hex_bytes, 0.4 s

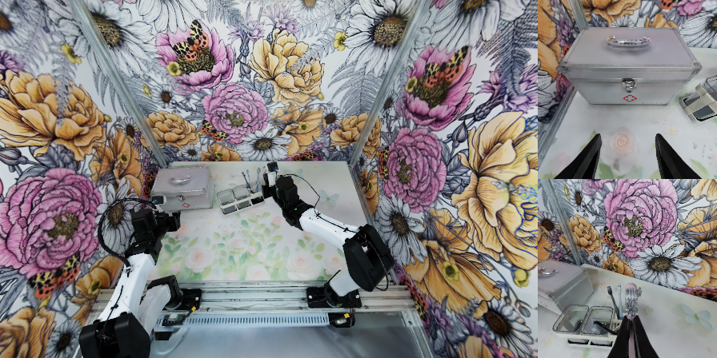R -10 629 549, -44 18 88, 90 2 44, 6. L -408 739 436, -6 51 86, 100 0 8, 59. Camera 902, 0 76 65, 100 0 0

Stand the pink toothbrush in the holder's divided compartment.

7807D58FA8187D8801FFF8008008008008008005BE
